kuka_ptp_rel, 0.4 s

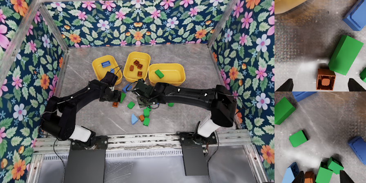R joints 62 93 66 -43 12 42, 205 -8 111, 33 19 -92, 32 -95 -8, 48. L joints -26 83 47 -39 -1 -21, 255 181 59, 23 -9 -97, -11 -99 7, 77. Camera -156 36 896, 48 -1 -88, -4 -100 -1

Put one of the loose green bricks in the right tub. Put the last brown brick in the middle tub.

R: PTP_REL {A1 3.43, A2 0.44, A3 -4.07, A4 1.77, A5 -0.44, A6 11.88}
R: GRIP(47.8)
L: PTP_REL {A1 -2.23, A2 -3.69, A3 -5.51, A4 3.77, A5 -0.51, A6 2.38}
L: GRIP(77.2)
